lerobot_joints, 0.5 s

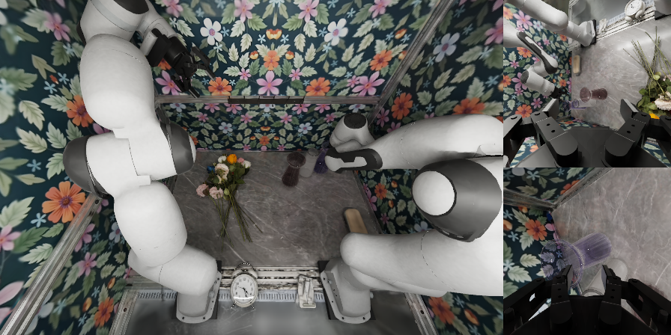R joints -20 -8 19 -147 -25 161 91, 527 -330 242, 39 -19 -90, -82 38 -43, 42. L joints -19 14 40 -67 -51 50 142, 493 241 604, -31 -64 -70, 0 74 -67, 85. Camera -91 84 916, 61 0 -79, 0 -100 0
{"right_j1.pos": -20.1, "right_j2.pos": -8.5, "right_j3.pos": 18.6, "right_j4.pos": -147.0, "right_j5.pos": -25.0, "right_j6.pos": 161.1, "right_j7.pos": 90.5, "right_grip.pos": 49, "left_j1.pos": -18.6, "left_j2.pos": 13.9, "left_j3.pos": 40.4, "left_j4.pos": -66.8, "left_j5.pos": -50.5, "left_j6.pos": 50.2, "left_j7.pos": 141.6, "left_grip.pos": 100}

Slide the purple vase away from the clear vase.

{"right_j1.pos": -22.7, "right_j2.pos": 0.3, "right_j3.pos": 18.9, "right_j4.pos": -142.9, "right_j5.pos": -35.3, "right_j6.pos": 164.3, "right_j7.pos": 98.6, "right_grip.pos": 49, "left_j1.pos": -18.7, "left_j2.pos": 13.5, "left_j3.pos": 40.4, "left_j4.pos": -67.2, "left_j5.pos": -50.5, "left_j6.pos": 50.4, "left_j7.pos": 141.5, "left_grip.pos": 100}
